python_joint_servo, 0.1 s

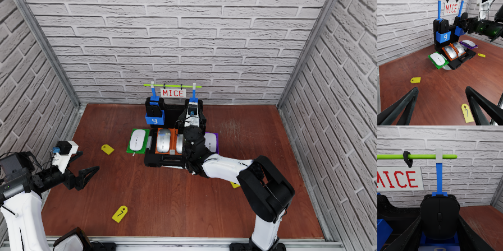R joints 41 103 60 47 45 -2, 453 -69 264, 100 -7 3, -7 -100 -1, 56. L joints 36 51 48 -55 63 55, 239 292 244, 72 -57 -40, -62 -78 0, 91. Camera -119 -43 881, 63 -1 -77, 0 -100 2
right.servo_j([0.723, 1.800, 1.049, 0.820, 0.777, -0.038])
right.gripper.move(0.056)
left.servo_j([0.634, 0.889, 0.843, -0.961, 1.091, 0.963])
left.gripper.move(0.091)

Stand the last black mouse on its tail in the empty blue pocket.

right.servo_j([0.717, 1.804, 1.059, 0.801, 0.768, -0.037])
right.gripper.move(0.050)
left.gripper.move(0.092)
